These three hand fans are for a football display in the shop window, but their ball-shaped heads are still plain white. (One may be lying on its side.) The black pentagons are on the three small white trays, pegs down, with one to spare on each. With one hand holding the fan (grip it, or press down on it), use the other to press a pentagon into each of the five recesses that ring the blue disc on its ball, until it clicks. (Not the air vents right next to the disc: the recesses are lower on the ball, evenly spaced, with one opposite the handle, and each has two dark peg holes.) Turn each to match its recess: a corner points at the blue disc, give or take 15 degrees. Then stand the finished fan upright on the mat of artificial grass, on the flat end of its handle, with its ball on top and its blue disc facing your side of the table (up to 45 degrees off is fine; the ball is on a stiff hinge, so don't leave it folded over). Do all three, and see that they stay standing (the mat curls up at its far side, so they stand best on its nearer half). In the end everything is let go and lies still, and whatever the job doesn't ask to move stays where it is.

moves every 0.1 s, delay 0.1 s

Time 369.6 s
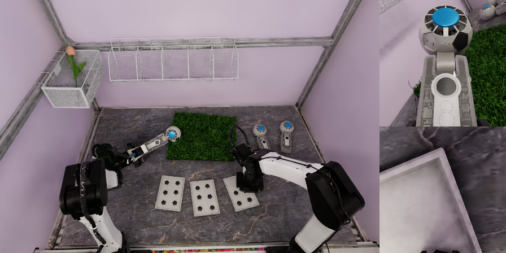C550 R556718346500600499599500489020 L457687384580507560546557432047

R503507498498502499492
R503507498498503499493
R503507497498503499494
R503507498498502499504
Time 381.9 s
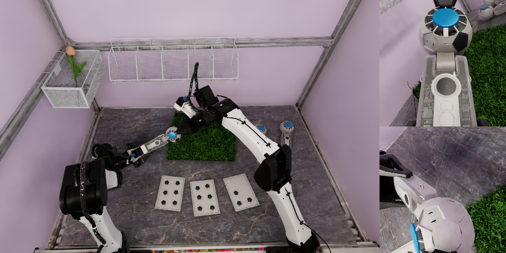C550 R486673390427568507549545575018 L458688383580507559545557431047

L498500502
L498501502
R500499501501500500527 L498501502
R501499501501500500527 L499500501
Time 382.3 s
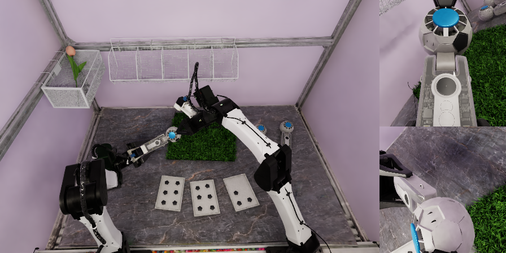C550 R486673390427569507549545574028 L457687384580507560546557432047

R505494501501500501516
R508488501
R513482499502500502500
R517476499502500503500
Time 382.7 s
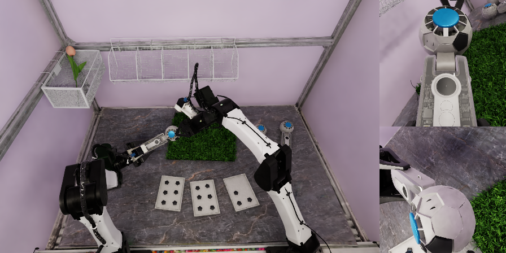C550 R487674389429570506550545574043 L457687384579507561546558433047

R525470496502501501500 L500502499
R530468493501502498500 L501502499
R536475485499503495500 L501502499
R539482481498504492500 L501502499
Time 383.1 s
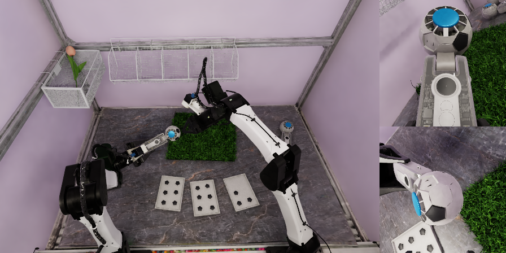C550 R496668389430572507553544572043 L457687384579507561546558433047

R529489484499503494500
R527498483499504493500 L503500499504498505490
R528509481499505492500 L506498499509495509490
R525511484499505492500 L505497499510494510490
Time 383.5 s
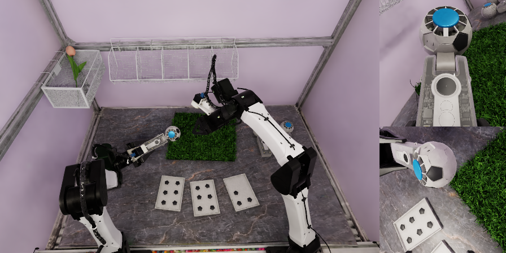C550 R506665382437578507560542568043 L457687384579508561546559433047

R524509486501505493500 L504499500512493512490
R524508487502506494500 L501501502513491514490
R522510488501506494500 L499502502511491513490
R521512488501507494500 L499501501512490514490
